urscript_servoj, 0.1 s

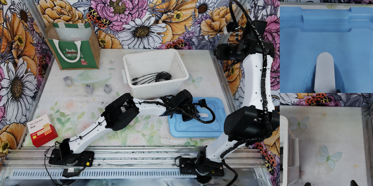R joints -12 96 108 -57 -15 -14, 441 -349 319, 72 11 -68, 15 -99 -1, 40. L joints -61 149 113 3 21 12, 265 -314 28, 6 -85 -52, -100 -7 1, 22. Camera -162 -7 844, 55 2 -83, 6 -100 2
servoj([-0.2134, 1.6836, 1.8785, -0.9938, -0.2559, -0.2442]) # right
rq_move(147) # right
servoj([-1.0691, 2.6083, 1.9715, 0.0464, 0.3627, 0.2180]) # left
rq_move(195) # left

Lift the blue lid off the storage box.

rq_move(148) # right
servoj([-1.0810, 2.6185, 1.9755, 0.0539, 0.3602, 0.2159]) # left
rq_move(156) # left
